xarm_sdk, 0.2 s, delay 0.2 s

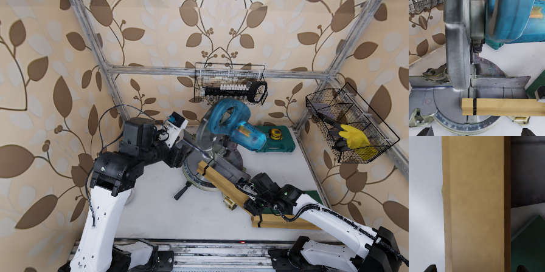R 199 -125 112, 27 28 -92, 72 -70 0, 62. L 267 151 447, 63 -58 -52, -68 -73 1, 67. Camera -92 96 909, 65 -2 -76, -1 -100 2
right.set_servo_cartesian([199.4, -124.9, 112.1, 179.8, -22.7, 46.0])
right.set_gripper_position(552)
left.set_servo_cartesian([267.3, 151.1, 446.6, 179.3, -58.9, -42.2])
left.set_gripper_position(599)

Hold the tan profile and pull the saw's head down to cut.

right.set_servo_cartesian([196.5, -128.2, 116.8, 179.5, -39.9, 47.6])
left.set_servo_cartesian([267.2, 151.1, 446.8, 179.4, -58.9, -42.2])
left.set_gripper_position(609)
